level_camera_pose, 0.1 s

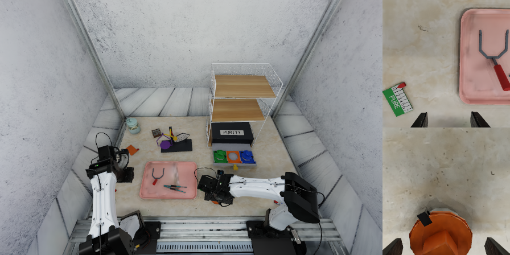R 131 850 275, 4 98 20, 99 -1 -16, 84. L -310 734 331, 0 95 32, 100 0 1, 42. Camera 890, 0 75 66, 100 0 0
R533712319504598520599499484084 L422683333500595532600500501042

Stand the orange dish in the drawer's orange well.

R532715319504598520599499484084
